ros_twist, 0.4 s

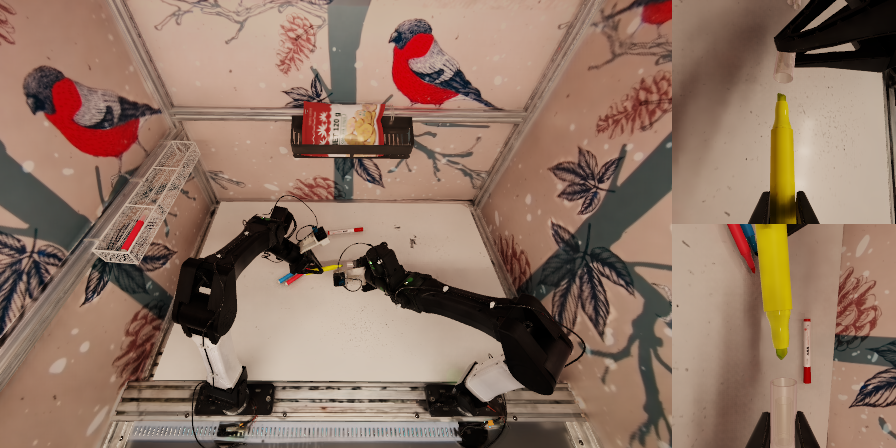R 339 -24 145, 67 42 -61, 64 8 76, 15. L 323 94 145, -11 -74 -66, -90 -21 39, 14. Camera -100 46 874, 64 0 -77, 0 -100 1

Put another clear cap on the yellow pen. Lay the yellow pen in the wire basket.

right_twist: {linear: {x: -0.020, y: 0.023, z: -0.001}, angular: {x: 0.00, y: 0.00, z: 0.08}}
right_gripper: {position: 0.000}
left_twist: {linear: {x: -0.010, y: -0.015, z: 0.000}, angular: {x: 0.00, y: 0.01, z: -0.04}}
left_gripper: {position: 0.000}
